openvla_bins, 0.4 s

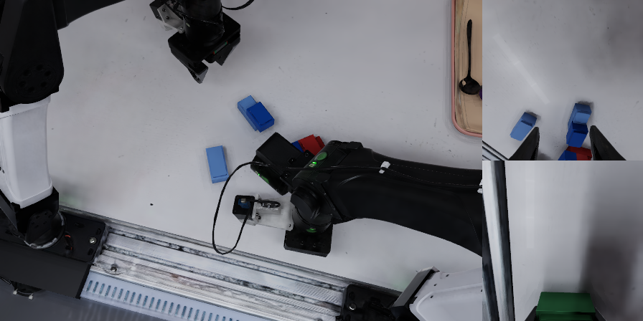R 108 122 711, 2 42 91, 19 -89 41, 47. L -57 -164 739, 0 42 91, 69 -66 30, 48. Camera 720, -1 -41 -91

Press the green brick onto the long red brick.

128 115 103 128 128 127 93 128 128 128 128 128 128 135
